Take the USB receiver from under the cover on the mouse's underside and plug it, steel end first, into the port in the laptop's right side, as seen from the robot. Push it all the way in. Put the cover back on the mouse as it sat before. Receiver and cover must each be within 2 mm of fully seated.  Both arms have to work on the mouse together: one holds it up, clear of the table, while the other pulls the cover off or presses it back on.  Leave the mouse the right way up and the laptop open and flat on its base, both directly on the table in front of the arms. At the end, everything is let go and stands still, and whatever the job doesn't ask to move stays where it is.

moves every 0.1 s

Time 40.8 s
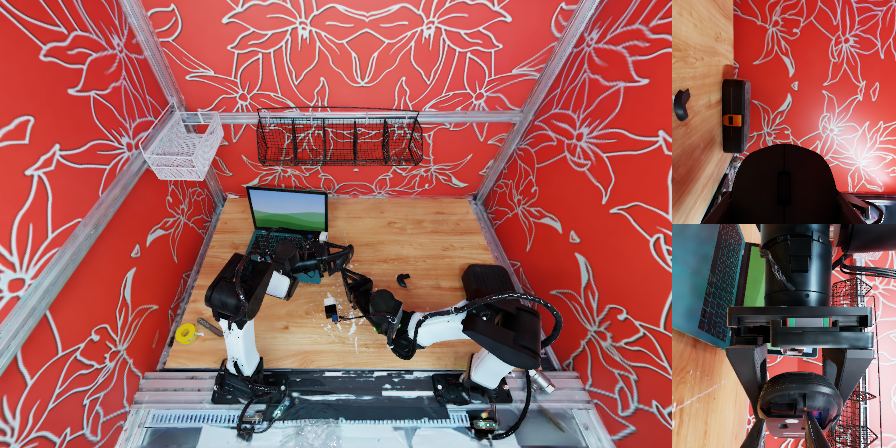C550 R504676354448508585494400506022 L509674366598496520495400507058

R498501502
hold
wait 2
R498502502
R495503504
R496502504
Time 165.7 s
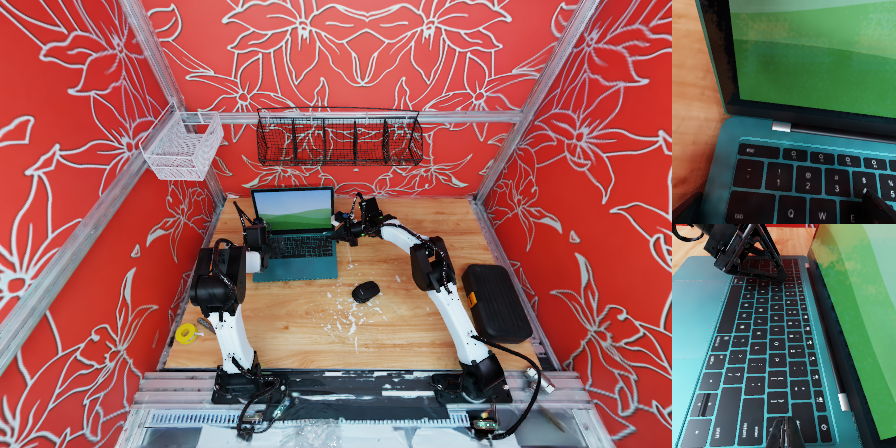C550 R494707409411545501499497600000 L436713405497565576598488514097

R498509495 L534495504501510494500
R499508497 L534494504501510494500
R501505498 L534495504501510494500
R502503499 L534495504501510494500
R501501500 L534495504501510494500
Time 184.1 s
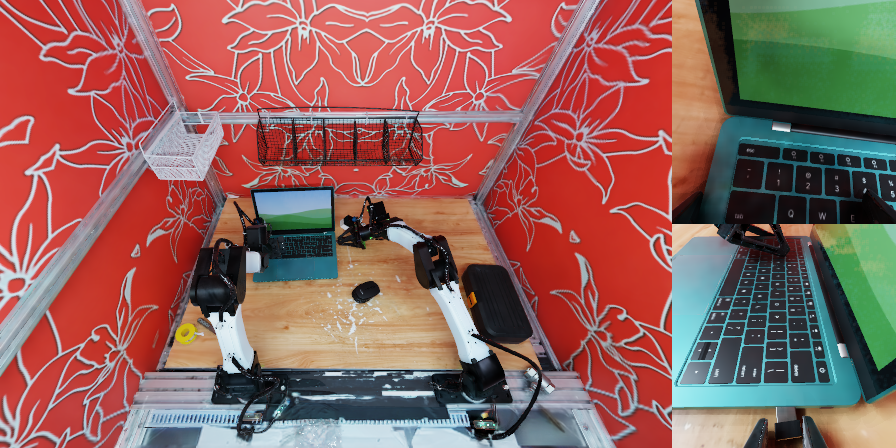C550 R502714410410544498497498600019 L436713405497565576598488514097

R501500502 L534495504501510493500
R501500501 L534494504501510493500
R501500500 L534495504501510494500
L534495504501510494500
L534495504501510493500
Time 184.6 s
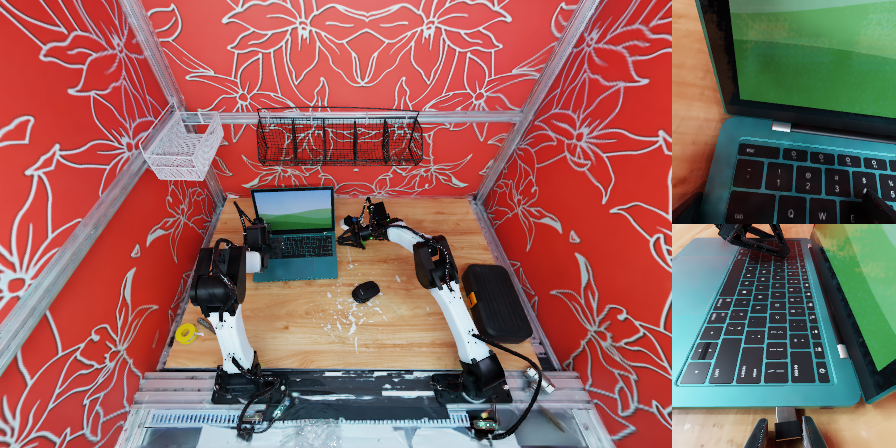C550 R502714410410543498497497600019 L436713405497565576598488514097

R501500500499502497500 L534495504501510493500
R501500500499502497500 L534494504501510494500
R501500500499502497500 L534494504501510494500
R501500500499502497500 L534495504501510493500
R502500500499502497500 L534495504501510493500
L534494504501510494500
L534495504501510494500
L534495504501510493500
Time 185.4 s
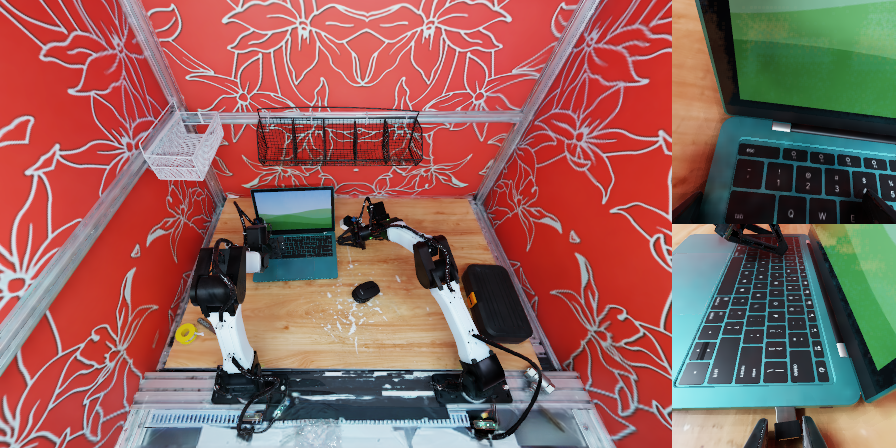C550 R502714410411545500498497600019 L436713405497565576598488514097

L534495504501510493500
L534495504501510494500
L534494504501510494500
L534495504501510493500
R500500500500499501494 L534495504501510493500
R499500499500499501494 L534494504501510494500
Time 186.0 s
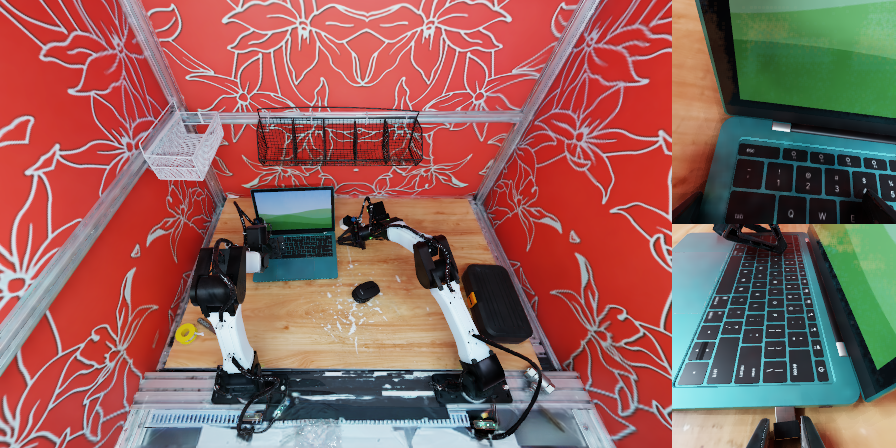C550 R502714410411545500499497600016 L436713405497565576598488514097

R499500499500499501491 L534495504501510494500
R499500499500499501493 L533495504501510494500
R499500499500499501494 L533495504501510494500
R499500499500499501495 L533495504501510493500
R499500499500499501504 L534495504501510493500
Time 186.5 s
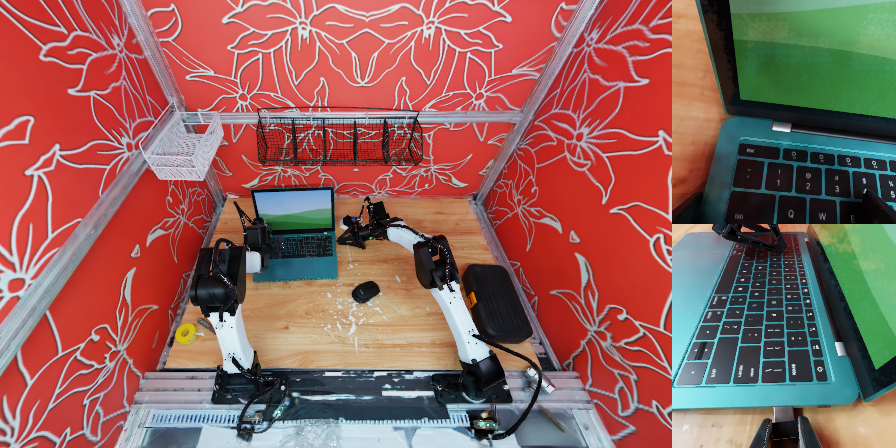C550 R502714410411545500499497600014 L436713405497565576598488514097

L533495504501510494500
L533494504501510494500
L533495504501510494500
L533495504501510494500
L534495504501510493500
L533495504501510493500
L533495504501510494500
L533495504501510494500
R500500500500501498500 L533495504501510494500
R500499500500502496500 L533494504501510494500
R500499500500503494500 L534495504501510493500
R502499501500505492500 L533495504501510494500
R502498500500506491500 L533495504501510494500
R502498500500507489500 L533495504501510494500
R502498500500507489500 L533495504501510494500
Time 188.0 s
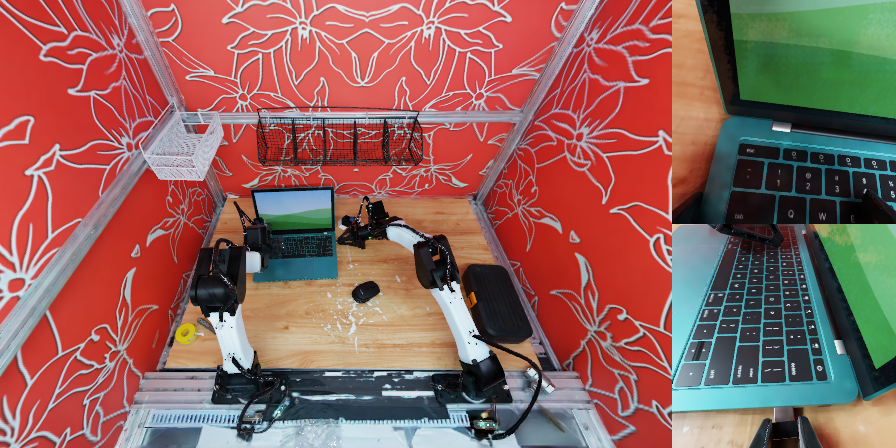C550 R502714410413550503501497600014 L436713405497565576598488514097

R502498500500507489500 L533494504501510493500
R502498500500506491500 L533495504501510493500
R503498501500505493500 L533495504501510494500
R503499501500504495500 L534495504501510494500
R502498501500503496500 L533495504501510494500
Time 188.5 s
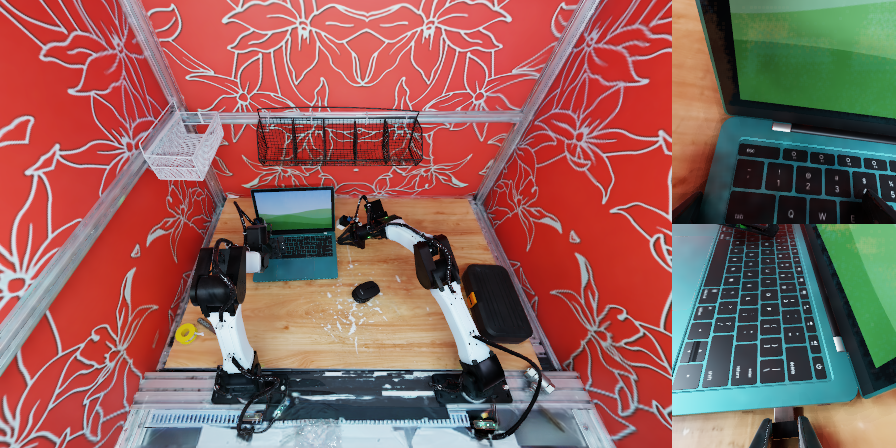C550 R502714410416555505504497600014 L436713405497565576598488514097

R502498501500503496500 L533494504501510494500
R502498501500503496500 L533495504501510494500
R502499501500502498500 L533495504501510493500
R502499501 L533495504501510494500
R502499501 L533494504501510494500
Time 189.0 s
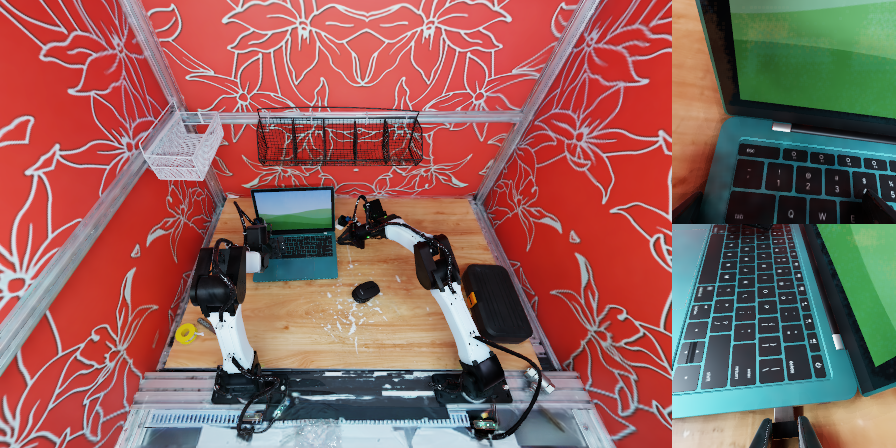C550 R502714410419558507506496600014 L436713405497565576598488514097

L533495504501510493500
L534495504501510493500
R498499499 L533495504501510494500
R497498499 L533495504501510494500
R496498499 L533495504501510494500
R495497500 L534495504501510493500
R495497501 L533495504501510493500
R494496501 L533495504501510494500
R494496501 L533495504501510494500
R494496501 L533495504501510494500
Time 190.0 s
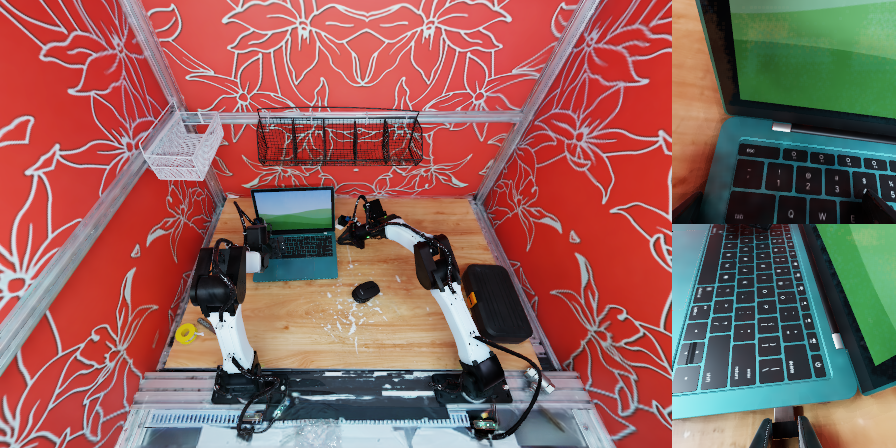C550 R502714410419558507507497600014 L436713405497565576598488514097

R494496501 L533494504501510493500
R494496501 L533494504501510494500
R495497501 L534495504501510494500
R495498501 L533495504501510494500
R496497501 L533495504501510493500
